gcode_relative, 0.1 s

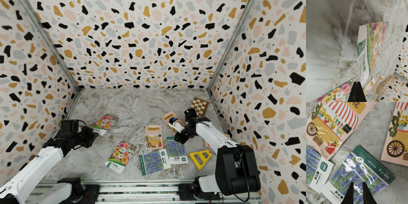R 261 -218 65, 10 37 -92, 67 -71 -21, 14. L 278 261 98, 57 -28 -77, 73 -26 63, 1. Camera -57 -59 797, 64 -2 -77, -1 -100 1

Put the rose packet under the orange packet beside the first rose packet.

T1 G91 G1 X0.3 Y-4.0 Z-0.1 A1.5 B1.8 C-1.3 S15.4
T2 G91 G1 X-7.0 Y7.7 Z0.3 A0.5 B0.3 C2.4 S0.0
